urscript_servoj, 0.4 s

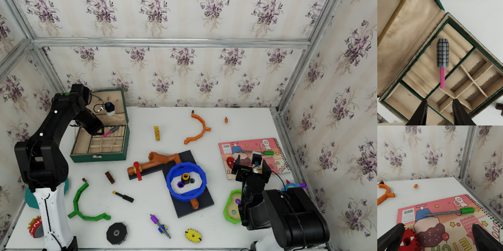R joints 5 91 8 75 20 1, 347 -324 114, 96 -24 -12, -24 -97 2, 89. L joints 3 129 121 -68 7 48, 495 313 116, 26 -11 -96, -70 -71 -10, 32. Camera -113 -62 867, 65 -1 -76, 0 -100 2
servoj([0.0879, 1.5965, 0.1477, 1.3076, 0.3480, 0.0193]) # right
rq_move(0) # right
servoj([0.0564, 2.2522, 2.1203, -1.1882, 0.1241, 0.8342]) # left
rq_move(165) # left

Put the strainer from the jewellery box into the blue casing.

servoj([0.0583, 2.2491, 2.1342, -1.2138, 0.1332, 0.8377]) # left
rq_move(166) # left
